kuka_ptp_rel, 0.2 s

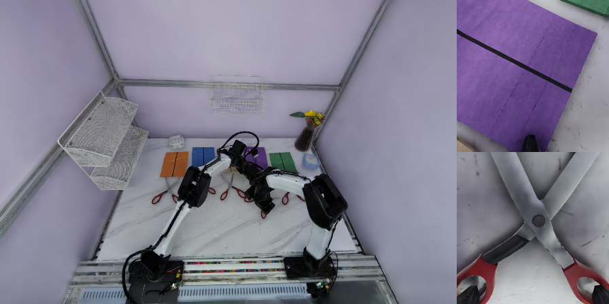R joints 33 106 68 -52 0 84, 263 -124 21, -2 -1 -100, -77 -64 2, 89. L joints -35 152 131 -34 17 23, 495 -98 17, 28 -56 -78, -89 -46 0, 0. Camera -146 67 867, 67 -5 -74, -4 -100 4

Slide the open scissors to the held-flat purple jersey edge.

R: PTP_REL {A1 -0.04, A2 -0.06, A3 0.00, A4 -0.04, A5 0.00, A6 -0.04}
R: GRIP(87.7)
